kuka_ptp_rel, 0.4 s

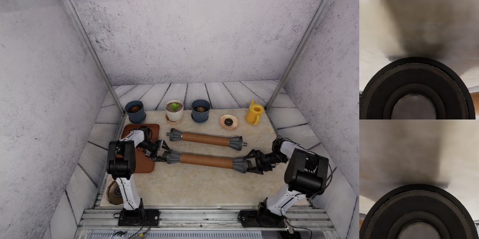R joints -23 100 56 -61 -42 68, 261 -294 63, 10 69 -72, -99 13 -1, 75. L joints -1 113 74 -59 47 -78, 325 182 66, -9 -72 -68, 99 -13 0, 75. Camera -123 50 924, 65 5 -76, 1 -100 -5

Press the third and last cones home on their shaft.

R: PTP_REL {A1 1.13, A2 -0.90, A3 -0.91, A4 1.41, A5 -0.10, A6 1.88}
R: GRIP(74.5)
L: PTP_REL {A1 -1.68, A2 -0.56, A3 -0.90, A4 1.96, A5 0.37, A6 -2.59}
L: GRIP(73.7)
